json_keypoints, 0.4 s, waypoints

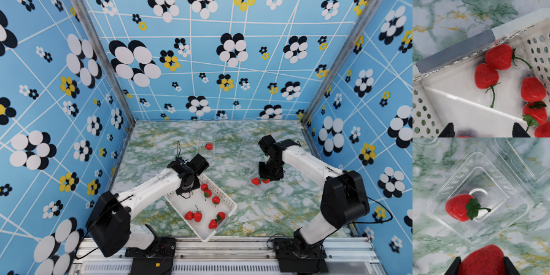R 272 -205 103, -1 0 -100, -16 -99 0, 36. L 227 165 116, 28 9 -96, 36 -93 2, 53. Camera -117 71 885, 63 1 -77, 0 -100 -1
{"right": {"points": [272.1, -205.3, 222.6, 276.0, -177.3, 102.6, 267.0, -233.0, 102.6]}, "left": {"points": [194.0, 154.7, 230.6, 240.6, 131.3, 116.6, 214.2, 198.9, 115.0]}}

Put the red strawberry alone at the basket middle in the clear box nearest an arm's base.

{"right": {"points": [313.1, -210.8, 183.3, 318.4, -185.6, 63.2, 306.6, -237.1, 63.5]}, "left": {"points": [220.4, 158.2, 168.7, 260.7, 132.9, 52.6, 245.3, 204.5, 54.8]}}
